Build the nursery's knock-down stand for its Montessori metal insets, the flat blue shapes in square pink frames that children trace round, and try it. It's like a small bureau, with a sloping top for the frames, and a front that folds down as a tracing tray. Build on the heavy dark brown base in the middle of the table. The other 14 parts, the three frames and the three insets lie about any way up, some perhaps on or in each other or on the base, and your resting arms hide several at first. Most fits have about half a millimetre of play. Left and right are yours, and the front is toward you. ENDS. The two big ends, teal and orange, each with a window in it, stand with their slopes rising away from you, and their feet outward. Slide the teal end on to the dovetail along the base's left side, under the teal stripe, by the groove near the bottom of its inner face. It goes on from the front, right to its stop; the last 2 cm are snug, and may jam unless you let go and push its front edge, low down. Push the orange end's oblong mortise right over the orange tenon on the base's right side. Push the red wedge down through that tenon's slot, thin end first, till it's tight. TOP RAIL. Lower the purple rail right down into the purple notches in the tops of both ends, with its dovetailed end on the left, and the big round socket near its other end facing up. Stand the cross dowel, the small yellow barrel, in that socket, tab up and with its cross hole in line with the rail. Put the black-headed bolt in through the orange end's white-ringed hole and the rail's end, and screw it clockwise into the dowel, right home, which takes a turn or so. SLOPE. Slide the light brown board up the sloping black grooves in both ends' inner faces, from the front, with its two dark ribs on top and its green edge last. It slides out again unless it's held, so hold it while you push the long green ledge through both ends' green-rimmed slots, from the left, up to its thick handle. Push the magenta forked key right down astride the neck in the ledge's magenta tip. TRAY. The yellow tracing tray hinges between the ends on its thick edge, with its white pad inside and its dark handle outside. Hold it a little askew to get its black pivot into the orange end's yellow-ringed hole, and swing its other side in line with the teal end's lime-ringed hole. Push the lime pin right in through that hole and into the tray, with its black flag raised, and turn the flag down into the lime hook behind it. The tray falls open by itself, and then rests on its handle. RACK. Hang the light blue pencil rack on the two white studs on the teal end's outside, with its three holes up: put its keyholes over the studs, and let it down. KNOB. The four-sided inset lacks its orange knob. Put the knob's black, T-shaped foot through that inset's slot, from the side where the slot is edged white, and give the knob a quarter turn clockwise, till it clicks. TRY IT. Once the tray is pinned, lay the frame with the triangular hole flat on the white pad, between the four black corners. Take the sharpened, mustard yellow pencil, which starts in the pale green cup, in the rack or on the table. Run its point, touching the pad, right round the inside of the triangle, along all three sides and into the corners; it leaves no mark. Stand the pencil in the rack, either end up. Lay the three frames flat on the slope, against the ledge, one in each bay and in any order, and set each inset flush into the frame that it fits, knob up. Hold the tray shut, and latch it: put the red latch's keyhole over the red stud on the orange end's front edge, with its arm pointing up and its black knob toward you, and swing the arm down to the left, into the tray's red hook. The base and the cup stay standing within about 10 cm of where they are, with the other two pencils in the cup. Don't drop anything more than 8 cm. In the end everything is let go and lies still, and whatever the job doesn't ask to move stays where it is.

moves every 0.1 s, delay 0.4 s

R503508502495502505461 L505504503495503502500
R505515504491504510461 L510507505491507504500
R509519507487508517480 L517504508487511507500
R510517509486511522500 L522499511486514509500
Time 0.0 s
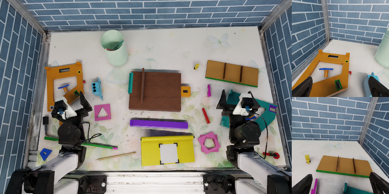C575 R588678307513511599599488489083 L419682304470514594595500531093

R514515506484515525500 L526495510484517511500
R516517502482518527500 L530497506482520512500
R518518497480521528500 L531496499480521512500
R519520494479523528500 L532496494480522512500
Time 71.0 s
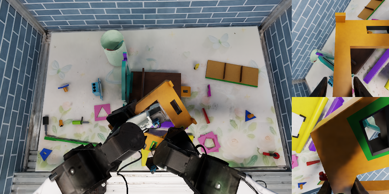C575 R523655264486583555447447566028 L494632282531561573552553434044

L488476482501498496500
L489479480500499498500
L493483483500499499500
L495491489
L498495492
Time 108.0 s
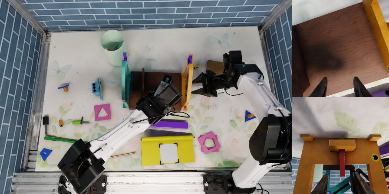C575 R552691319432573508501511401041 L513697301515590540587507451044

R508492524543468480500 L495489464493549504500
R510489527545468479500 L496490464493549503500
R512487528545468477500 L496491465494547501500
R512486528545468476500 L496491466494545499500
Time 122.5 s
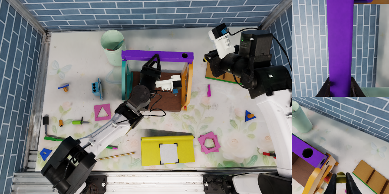C575 R552647331465571561587500550015 L509654333531503595497600498030

L500498500
L500498500
L500497500
L500497500
L500497500
L500497500
L500497500
L500497500
L501497500
L501497500
L500497500
L500497500
L500497500
L500499500
L500501500
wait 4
L500503500
L500505500499500500490
L500507500498500500490
L500510500497500501490
L500512500497500501490
L500514500497500501490
L500517500497500501490
L500520500497500501490
L500521500497500501490
L500523500498500500490
L499524499499500500490
L499525499500500500490
L499527499
L500529499499500501490
L499532499497500502490
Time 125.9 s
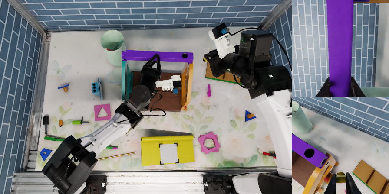C575 R552647331465570561587500550015 L509655334531502595498600499030

L499535499495500503490
L499535499493501504490
L500538499492501505490
L499541498491501506490
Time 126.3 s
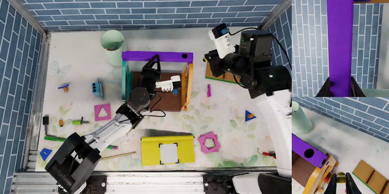C575 R552647331465570561587500550015 L509656333531497595500600504030

L500542498490501506490
L500545498489501507490
L500547498489501508490
L500547498489501508490
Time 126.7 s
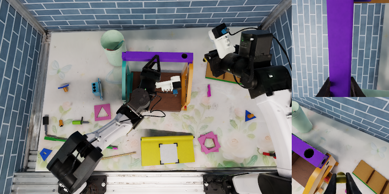C575 R552647331465570561587500550015 L509656333531496595501600504030

L500550498488501509490
L500553497487501510490
L500554497487501510490
L499557497486501511490
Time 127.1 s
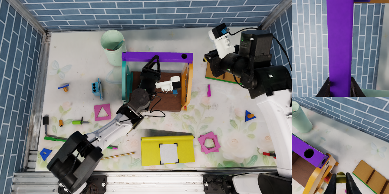C575 R552647331465570561587500550015 L509657333531496595501600504030

L499559497486500512490
L499555497487500511490
L498549497488500510490
L497547497489500510490
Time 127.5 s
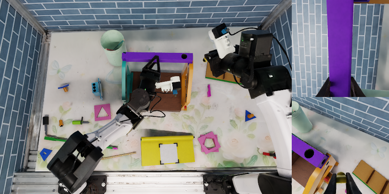C575 R552647331465570561587500550015 L509660333531499595500600501030

L497548497488501510490
L498551496488501511490
L498554496487501512490
L498555496487501512490
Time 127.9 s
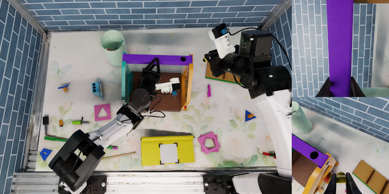C575 R552647331465570562587500550015 L509662333531501595498600499030

L498555496487500512490
L498555496487501512490
L498555496487501512490
L497555496487500512490
L498555496487501512490
L497554496487500512490
L497553496486500511490
L500500500500500500490
L500500500
hold
L500502500
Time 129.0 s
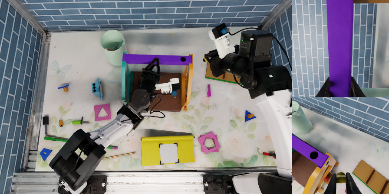C575 R552647331465570562587500550015 L509662333531500595499600501030

L499502500499500500521
L500502500499500500521
L500502500499500500519
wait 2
L500498500
L500498500
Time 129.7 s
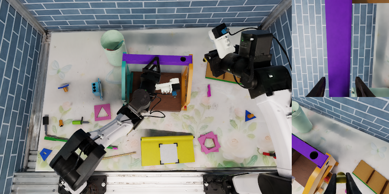C575 R552647331465570562587500550015 L509663333531501595498600500050

L500498500
L500498500
L500498500
L500498500
L500498500
L500498500
L500498500
L500498500
L500498500
L500498500
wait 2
L500498500
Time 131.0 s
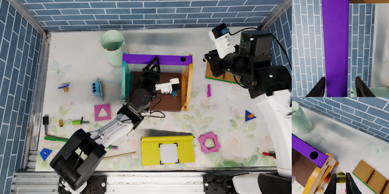C575 R552647331465570562587500550015 L509663333531501595498600499050

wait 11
R499498500497504500490 L496495489501499499500
R498495500495509499490 L492492478501499498500
R494489501493516499490 L482494467497498498500
R491487500492522498490 L475492461493497497500
R484493500493531498490 L463489465489493496500
R479500501494537498490 L455490469486491497500
R476509501497539499490 L451495470484490498500
R477512504501538499490 L449503468482489499500
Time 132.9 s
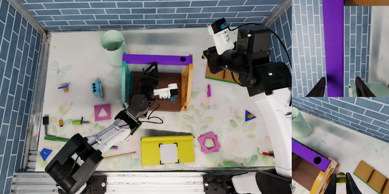C575 R548640332470571564591501542015 L505663325530504595499600496050

R488517504502531499490 L446513466481489500500
R495517504503523498490 L442520465480488500500
R505515504503515498490 L436528466478486499500
R510515505502510498490 L433532466478485498500
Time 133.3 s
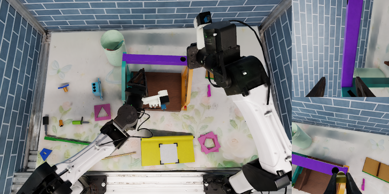C575 R532639333489572569599503512015 L491653313523512597507599486050

R510514504501506498490 L430539468476484495500
R508508502501504498490 L428546468475483494500
R508503502502504498490 L429551471474481490500
R508502501502503498490 L433554471473481487500
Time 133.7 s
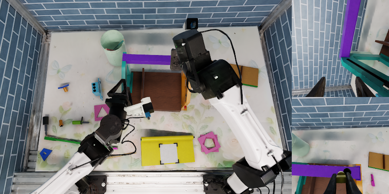C575 R529645333498572570600502501015 L473653303513525596516595474050

R509502500501503498490 L438555474473481483500
R509501499501503498490 L443554475474480480500
R508498499502503498490 L448553476475480478500
R508498499502503498490 L453550475477480477500
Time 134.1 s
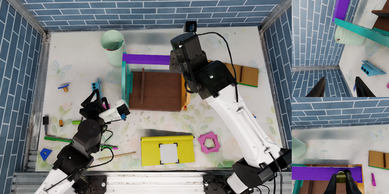C575 R529646334499571570600502499015 L452660297497539592532588464050

R509498499501503498490 L456546476479480476500
R509497499501503498490 L459544476480480476500
R508497498 L461541478482480475500
R506498498 L463536480484481475500
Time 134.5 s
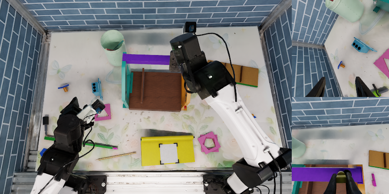C575 R529647334499571570600502499015 L429672292484560579562568461050

R504497498 L464528483488481475500
R503498499 L464522486491482476500
R502499500 L463518488495483477500
L462518487496484477500
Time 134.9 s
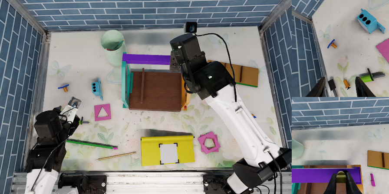C575 R531647333502571570600500497015 L412684286480576562584546472050

L464517485498485478500
L466515485500485478500
L474512486501488481500
L480510488502490484500
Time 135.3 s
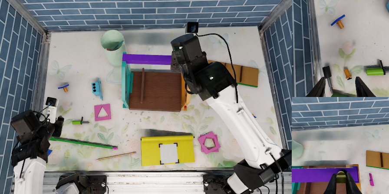C575 R531646333502571571600500497015 L395690281482583552596526493050

L489507491502494487500
L493505492502496489500
L497503494502498491500
L499503495501498492500
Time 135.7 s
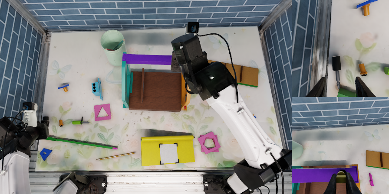C575 R531647333502571571600500496015 L383694276486585550599511510050

L501503496500499493500
L501503496500500494500
L503502496500500494500
L505502497500501495500
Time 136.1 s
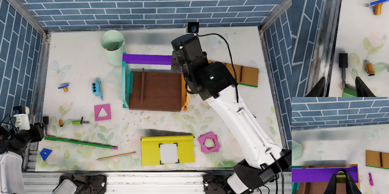C575 R531647333502571571600500496015 L380695275487585551599506515050

L506502498500502495500
L506502498500502496500
L506502498499502496500
L506502498499501496500
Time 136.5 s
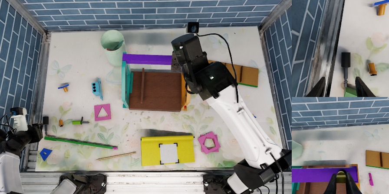C575 R532647333502571571600500496015 L379695274488585551598504517050

L506502498499501496500
L504501499
L502501499
hold
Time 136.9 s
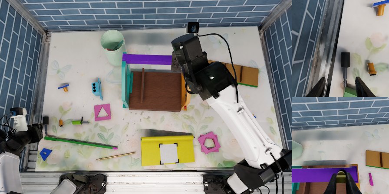C575 R532647333502571571600500496015 L379696274489585551599502517050

hold
hold
hold
R501500500
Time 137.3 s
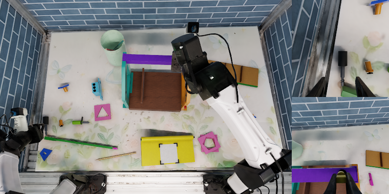C575 R532647333502571571600500496015 L380696274492586551599499517050

R504500500501501500490
R504500500
R503500500
R502500499
R502500499
R502500499
R502500499
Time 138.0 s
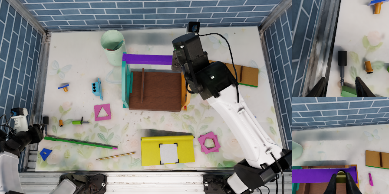C575 R532646334502571571600500496015 L380696274492586551599500516050

R502499499
R502496500
R501496500
R501497500
hold
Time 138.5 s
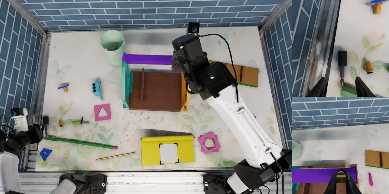C575 R532647333503571570600500496015 L380696274492586551599500516050

hold
hold
hold
hold
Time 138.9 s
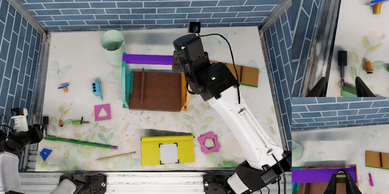C575 R532646333502570571600501496015 L380696274492586551599500516050

R500503500
R499506500
R499507500
R499506500
R499505499
R499506498500499500490
R499506499
R499506499
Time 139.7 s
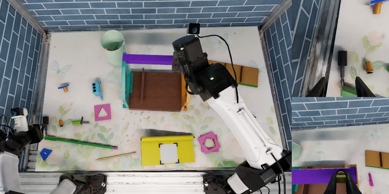C575 R532648334503570571600500496015 L380696274492586551599500516050

R499507499
R499508499
R499506499
R499506499
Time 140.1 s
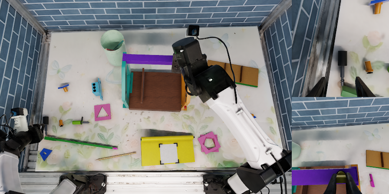C575 R532651334503570571600500496015 L380696274492586551599500516050

R499507499
R499506499
R499506499
R499508499
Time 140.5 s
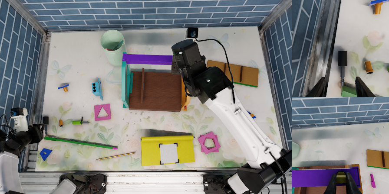C575 R532653334503570571600500496015 L380696274492586551599500516050

R499508499
R499508499
R499508499
R499508499
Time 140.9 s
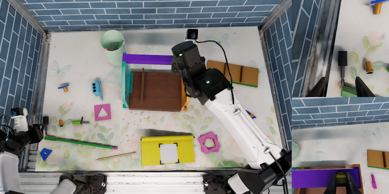C575 R533654334503569572600501496015 L380696274492586551599500516050

R499508499
R499508499
R499507499
R499507499
R499507499
R499507499
R499507499
R499507499
R499507499
R499507499
R499507499
R500500500500500500490
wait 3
R500500500500500500514
R500500500500500500513
R500500500500500500511
R499495502
R499492502
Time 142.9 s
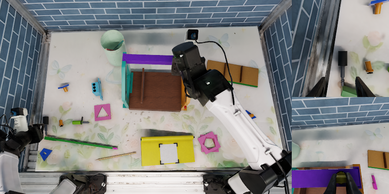C575 R532654334502569573600501496016 L380696274492586551599500516050

R499492502
R499492502
R499492502
R498492502
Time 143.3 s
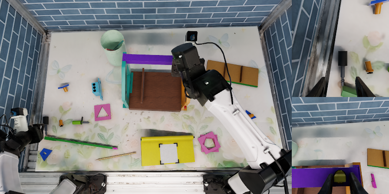C575 R533656333503570571600500496027 L380696274492586551599500516050

R499492502
R499493502
R499494502
R499495501
R499495501
R500497500
R500498500
hold
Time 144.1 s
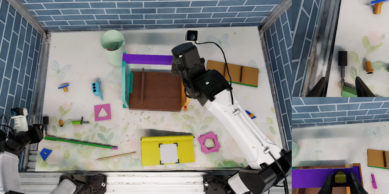C575 R533655333503570572600500496027 L380696274492586551599500516050

hold
L500505503
L499510507501500501500
L500516508
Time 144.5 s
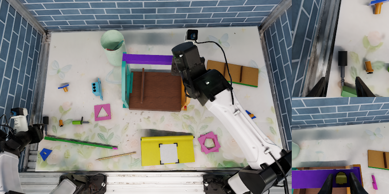C575 R532655334502569572600501496027 L380696274492586551599500516050

L501520507500500501500
L504521507
L503520508
L502519508
L502519508500500500500
